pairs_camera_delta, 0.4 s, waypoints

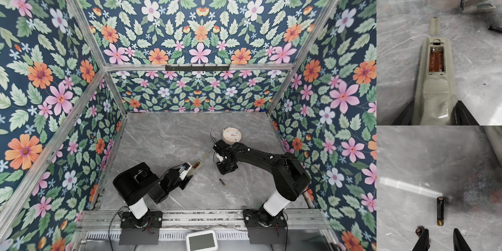R 210 268 896, 0 62 78, 95 -25 20, 31. L -1 288 912, 61 -14 78, 71 54 -45, 49. Camera 901, 0 -64 -77

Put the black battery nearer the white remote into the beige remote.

R: position x=+1 y=+16 z=+13 rotation rx=-0.5 ry=+1.0 rz=+0.8 grip=-1 | L: position x=+0 y=+0 z=+0 grip=-43
